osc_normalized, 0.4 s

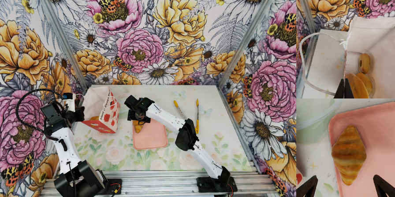R 366 119 93, 33 13 -94, -6 -99 -16, 92. L 330 416 258, 86 -16 -49, -9 -98 17, 2. Camera -137 72 888, 65 -2 -76, -2 -100 1

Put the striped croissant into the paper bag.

[0.106, -0.011, -0.174, 0.001, -0.008, -0.016, -1.00, 0.000, 0.000, 0.000, 0.000, 0.000, 0.000, 1.00]
